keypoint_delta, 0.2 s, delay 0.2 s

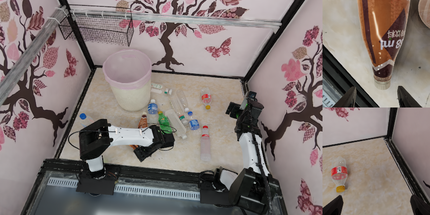R 426 727 470, 29 49 82, 94 0 -33, 89. L -81 876 270, -30 95 4, 73 20 65, 56. Camera 935, 1 84 54, 100 -2 0

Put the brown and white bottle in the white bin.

R500500500500500500500500500 L500528502501498501508504505
